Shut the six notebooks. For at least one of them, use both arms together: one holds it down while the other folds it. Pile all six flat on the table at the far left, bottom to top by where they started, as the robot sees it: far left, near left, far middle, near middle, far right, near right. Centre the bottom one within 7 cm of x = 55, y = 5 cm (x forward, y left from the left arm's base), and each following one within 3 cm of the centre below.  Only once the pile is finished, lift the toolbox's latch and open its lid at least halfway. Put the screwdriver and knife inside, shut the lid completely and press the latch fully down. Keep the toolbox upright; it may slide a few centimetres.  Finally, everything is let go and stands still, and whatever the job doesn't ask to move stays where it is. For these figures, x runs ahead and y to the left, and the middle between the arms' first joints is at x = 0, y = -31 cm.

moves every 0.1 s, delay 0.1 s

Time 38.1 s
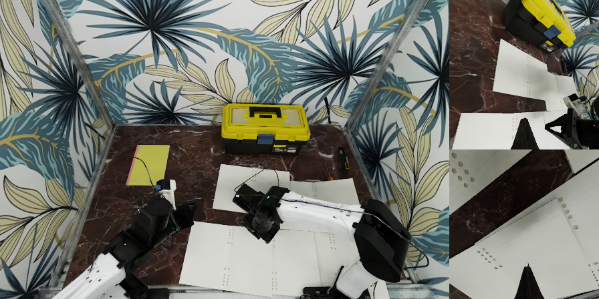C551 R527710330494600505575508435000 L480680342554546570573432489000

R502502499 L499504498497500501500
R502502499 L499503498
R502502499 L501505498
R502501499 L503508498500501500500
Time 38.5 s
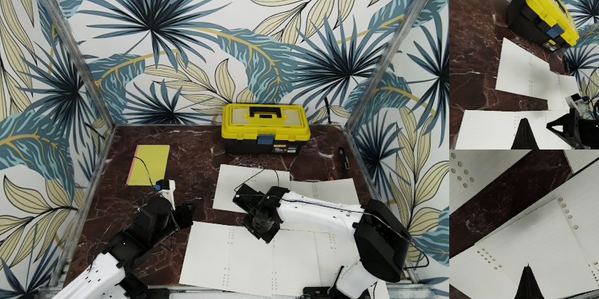C551 R528710330494600505575508434000 L479681342553549570573433491000

L504510497501502501500
L504510497
L503510498
L503507498
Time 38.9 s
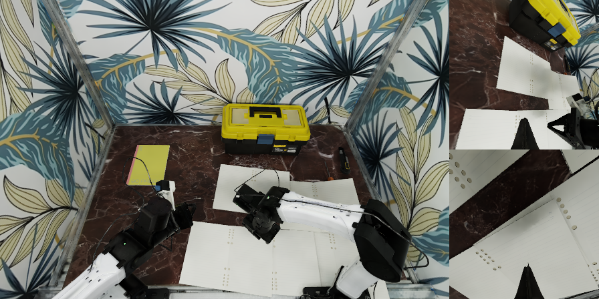C551 R528710330494600504575507434000 L479682341552549569574433492000

L504506499
L504506499
L504506498
L502505499
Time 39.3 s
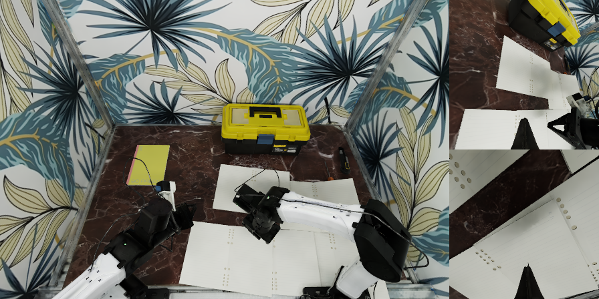C551 R528710330494600504575507434000 L479682341553549569573433491000

hold
hold
hold
hold
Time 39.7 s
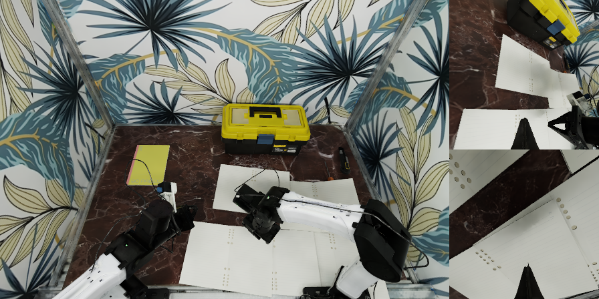C551 R528710330494600504575507434000 L480683341554548569573433490000

hold
hold
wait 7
L500506498497503503540
L499512496494507506540
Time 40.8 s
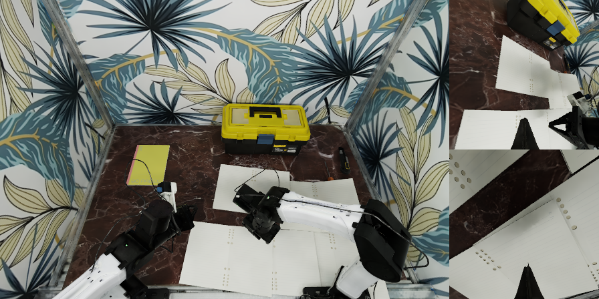C551 R528710330494600504575507434000 L480683341554548569574433489008

L499522491489513511540
L499528488484517516540
R504507495499501498500 L501528486482520518540
R508514490497502497500 L502527484481522518528
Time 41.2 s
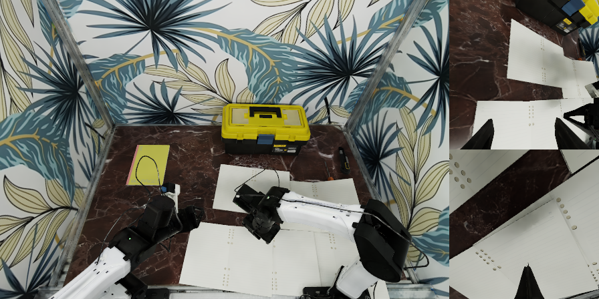C551 R528710329494600504575507434000 L478691340552562558581442490074

R512520486496502495500 L500529482480521519512
R511522486496502495500 L498529480479521519500
R506522491497502497500 L497529480479519520500
R501522496 L496530480478518521500
